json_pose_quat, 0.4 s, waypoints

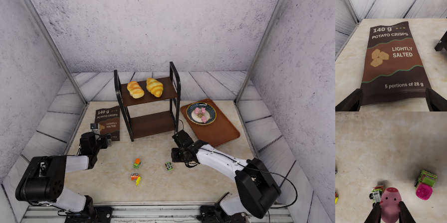R 254 -103 86, 31 30 -91, 13 -95 -27, 23. L 388 333 86, 87 11 -48, 11 -99 -4, 87. Camera -130 -59 886, 66 0 -75, -1 -100 -1
{"right": {"position": [0.254, -0.103, 0.086], "rotation": [0.144, -0.975, -0.043, -0.163], "gripper": 0.023}, "left": {"position": [0.388, 0.333, 0.086], "rotation": [0.042, -0.861, -0.037, -0.506], "gripper": 0.087}}

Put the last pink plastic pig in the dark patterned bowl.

{"right": {"position": [0.399, -0.190, 0.120], "rotation": [0.092, -0.961, 0.135, -0.222], "gripper": 0.017}, "left": {"position": [0.389, 0.333, 0.086]}}
